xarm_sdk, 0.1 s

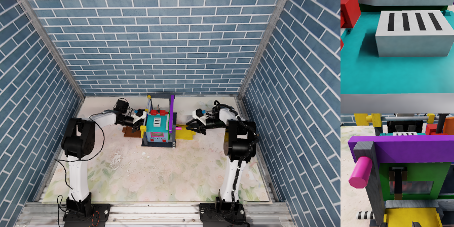R 384 -173 141, 5 96 -26, 100 -5 0, 24. L 419 49 93, -5 -94 -34, -100 5 0, 9. Camera -120 -86 875, 63 1 -78, 0 -100 -2
right.set_servo_cartesian([383.9, -172.8, 141.3, 179.7, -74.9, 87.4])
right.set_gripper_position(212)
left.set_servo_cartesian([419.3, 49.1, 92.5, 179.3, -69.8, -92.4])
left.set_gripper_position(79)

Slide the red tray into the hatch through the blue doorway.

right.set_servo_cartesian([383.9, -172.8, 141.4, 179.7, -75.0, 87.3])
right.set_gripper_position(211)
left.set_servo_cartesian([419.2, 50.6, 92.9, 179.9, -69.9, -93.0])
left.set_gripper_position(222)
